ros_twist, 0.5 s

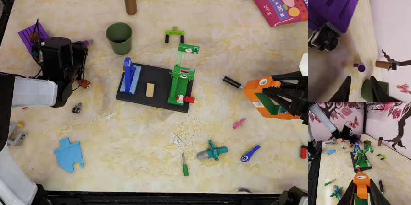R 249 -230 236, 44 85 -29, 89 -46 0, 28. L 472 257 48, 87 -1 -50, 47 -30 83, 38. Camera -2 12 712, 41 1 -91, 1 -100 -1

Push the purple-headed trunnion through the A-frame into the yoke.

right_twist: {linear: {x: 0.000, y: 0.000, z: 0.000}, angular: {x: 0.00, y: 0.00, z: 0.00}}
right_gripper: {position: 0.000}
left_twist: {linear: {x: 0.000, y: -0.002, z: 0.002}, angular: {x: 0.00, y: -0.01, z: 0.00}}
left_gripper: {position: 0.037}
